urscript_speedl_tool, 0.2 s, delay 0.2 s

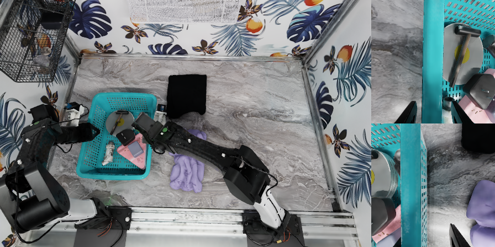R -128 796 313, -27 87 42, 95 31 -3, 42. L -372 791 319, 34 85 40, 93 -37 0, 41. Camera 871, 0 91 41, 100 1 0

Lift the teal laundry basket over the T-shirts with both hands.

speedl(in_tool([0.000, 0.011, -0.188, -0.02, 0.00, 0.00]), a=5) # right
rq_move(107) # right
speedl(in_tool([0.000, 0.010, -0.206, 0.03, 0.01, 0.02]), a=5) # left
rq_move(96) # left
